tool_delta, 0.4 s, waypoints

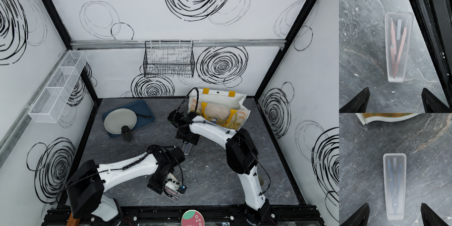R 100 814 497, 16 94 29, 92 -3 -40, 72. L -40 806 260, -1 100 0, -49 -1 -87, 76. Camera 892, 0 77 64, 100 0 0

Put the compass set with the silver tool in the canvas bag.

R490498561500500503501 L500500500500500500501
